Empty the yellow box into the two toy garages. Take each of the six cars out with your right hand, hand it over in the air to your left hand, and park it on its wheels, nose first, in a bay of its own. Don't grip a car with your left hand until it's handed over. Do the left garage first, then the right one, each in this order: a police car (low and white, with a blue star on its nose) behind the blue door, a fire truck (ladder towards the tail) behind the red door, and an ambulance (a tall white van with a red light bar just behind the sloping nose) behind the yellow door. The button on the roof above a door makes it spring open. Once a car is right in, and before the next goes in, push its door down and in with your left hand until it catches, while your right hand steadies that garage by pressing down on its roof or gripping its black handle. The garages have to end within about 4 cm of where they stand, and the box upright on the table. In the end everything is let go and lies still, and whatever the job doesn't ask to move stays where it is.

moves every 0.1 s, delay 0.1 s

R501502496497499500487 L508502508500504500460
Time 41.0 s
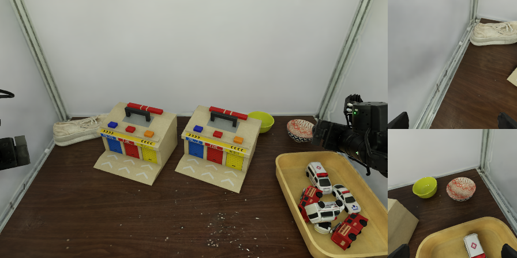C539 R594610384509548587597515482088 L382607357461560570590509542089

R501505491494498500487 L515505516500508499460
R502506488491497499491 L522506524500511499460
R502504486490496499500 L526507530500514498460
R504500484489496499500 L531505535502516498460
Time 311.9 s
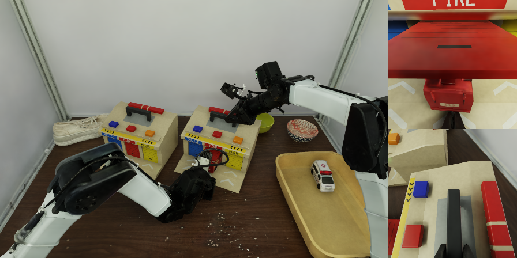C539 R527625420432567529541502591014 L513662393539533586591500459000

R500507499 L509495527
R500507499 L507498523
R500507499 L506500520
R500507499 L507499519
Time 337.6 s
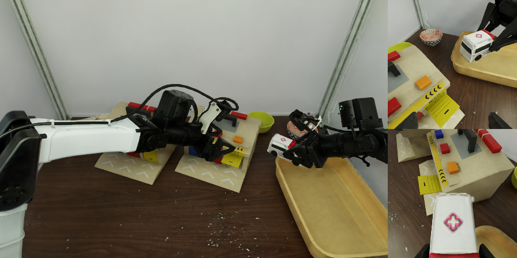C539 R564621378438562548562500579044 L521613379586540530534498406070

R458496481498467502490 L487499469505518496500
R459495480498467502490 L487499468504518496500
R460495480497467502490 L486499467504518496500
R463495479497468503490 L491501474504514497500
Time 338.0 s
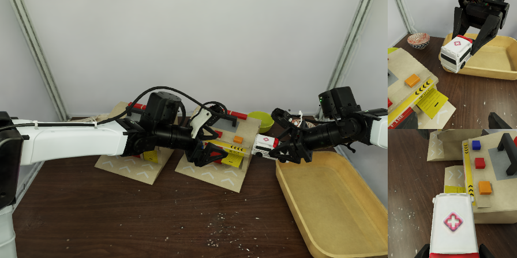C539 R551618377427563527534499594044 L516612371591537518520499402070

R468497478496471503490 L495503481503511498500
R474498478496475503490 L499505487503507499500
R483499479496482503490 L499509490502506500500
R487498480496485503490 L499509492501505500500
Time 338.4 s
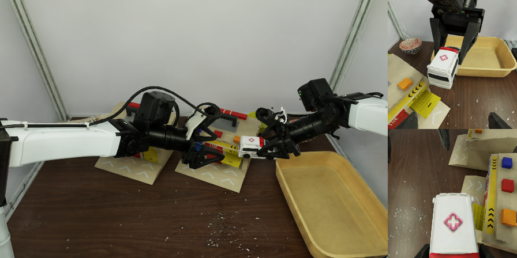C539 R542617375423563510512499599044 L515610368593534514515501401070

R489498481495487503490 L499509492501504500500
R488497484495487503490 L498508493501503500500
R487498485495487503490 L499505496
R488499484494488503490 L500500498
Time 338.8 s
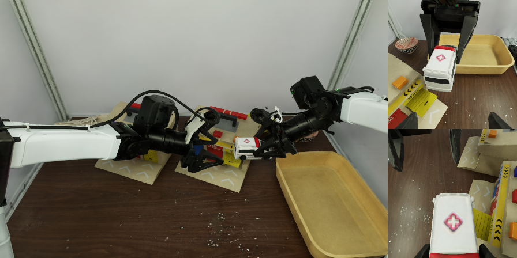C539 R539617374423564503503498600044 L514613366593535511512501401070

R489498483494488504490 L500496500
R490497483494489504490 L500497500
R493498484494491504490
R495498485495493504490
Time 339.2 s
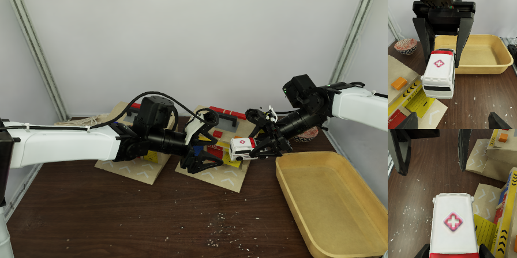C539 R537616374423564497495499600044 L515612366594534511511503401070

R497499485495495504490
R498498486495496504490
R498498487494496504490
R498498487494496504490
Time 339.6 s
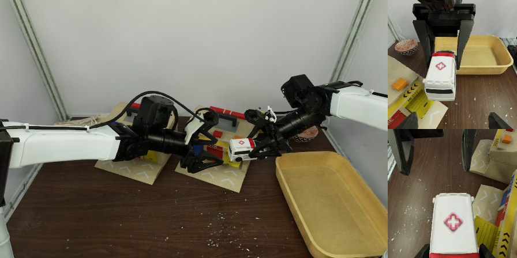C539 R536616373423564496494499600044 L515612366594534511511503401070

R498499488495497503490
R499499492496498503490
R499500495497499502490
R500501497
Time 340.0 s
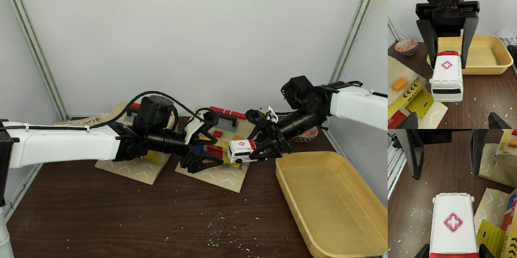C539 R536616371421561492491502600044 L515612366594534511511503401070

R501503498
R501503500
R501504500
R501504500
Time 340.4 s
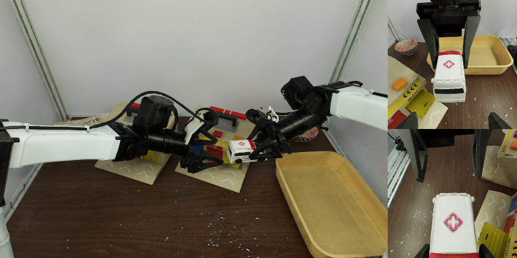C539 R536615370421560491491503600044 L515612366594534511511503401070

R502504500
R501503501
R501502501
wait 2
L510500503497500502500
L518500504495500503500
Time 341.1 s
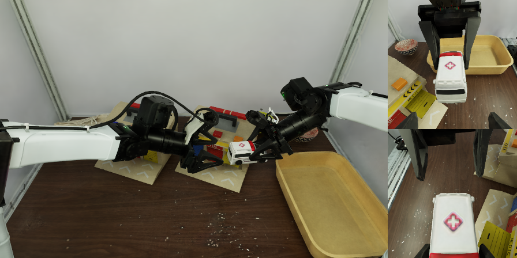C539 R536616370421560490491504599044 L515612366593534511511502401070

L520498506495500503500
L523501507496500502500
L522507502496500502500
L522508500496500502500
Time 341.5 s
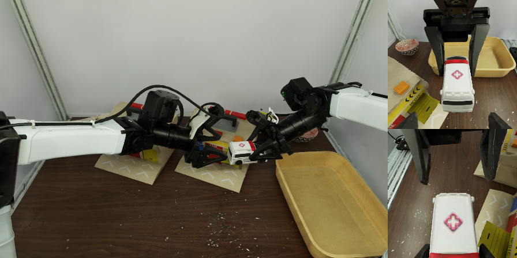C539 R536616370421560490491504599044 L518611369593536511512500401070

L519506500497500501500
L517503501
L516502502
L517502502
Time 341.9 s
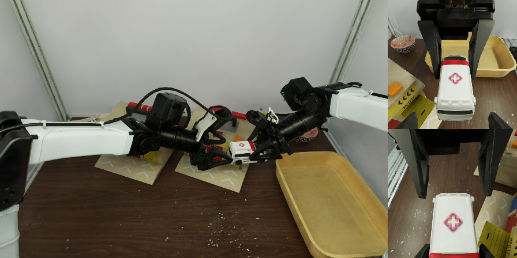C539 R536616370421560490491503599044 L521613369592537510512498401070

L519502501
L519502501
L516500501
L513498501
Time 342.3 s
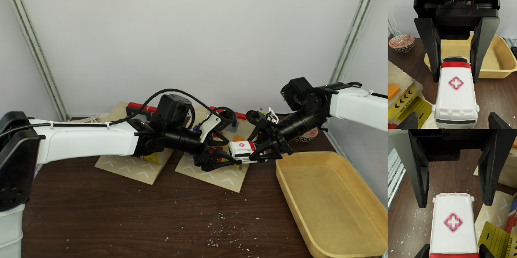C539 R536616370421560490491503599044 L524615369592538510512497401070

L511497501
L510497501
L510497501
L510497501
L509497500
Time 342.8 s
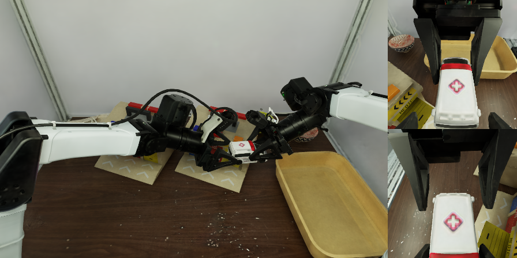C539 R536616370421560491491503600044 L525614369592537510512497401070

L506499500
L503499500
hold
hold
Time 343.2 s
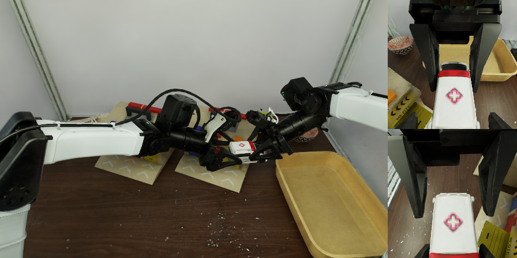C539 R536616370421561491491503600044 L526614369592537510511497401070

L500499501500500500460
L500500500500500500460
L500500500500500500460
L499500501500500500460
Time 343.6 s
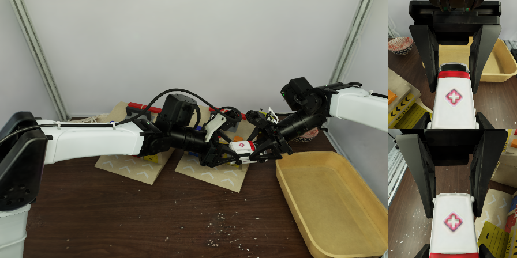C539 R536616370421561491491503600044 L526614369592537509511497401044

L499500501501500500460
L499500501501500500460
hold
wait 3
R500500500500500500522
